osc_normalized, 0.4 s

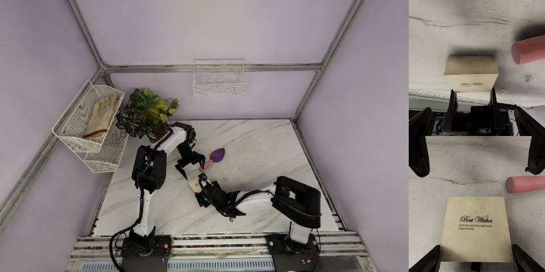R 233 66 42, 62 44 -65, 57 -82 -1, 78. L 301 109 93, -41 -29 -86, 57 -82 1, 92. Camera -117 63 888, 63 -1 -77, -2 -100 0

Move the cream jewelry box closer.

[0.002, 0.003, 0.005, -0.005, -0.009, -0.003, -0.57, 0.006, 0.001, -0.002, 0.002, 0.009, -0.008, -1.00]
